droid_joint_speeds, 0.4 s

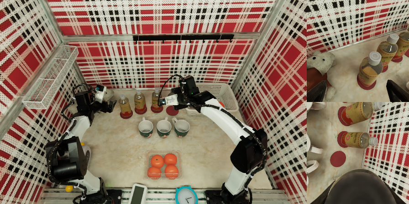R joints 28 103 97 -37 -1 -78, 443 -62 259, 63 36 -69, 69 13 71, 68. L joints 12 92 62 1 31 17, 471 317 220, 83 -36 -42, -40 -92 -1, 94. Camera -116 34 898, 64 2 -77, 1 -100 -2

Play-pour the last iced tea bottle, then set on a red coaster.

[-0.14, 0.21, 0.15, 0.09, -0.52, 0.51, 0.70, 0.00, 0.00, 0.00, 0.00, 0.00, 0.00, 0.00]
